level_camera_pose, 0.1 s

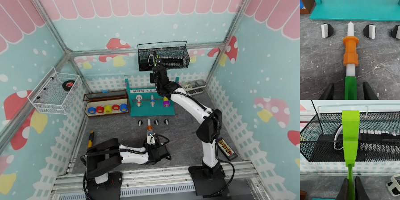R 38 479 633, -7 24 97, 100 0 7, 10. L -10 797 307, -7 57 82, 100 1 8, 42. Camera 852, -1 77 64, 100 1 0
R510620408493524597600500507010 L497699327493557582600501508042

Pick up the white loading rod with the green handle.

R510620408493524597600500507000 L498700328493557582600500508042
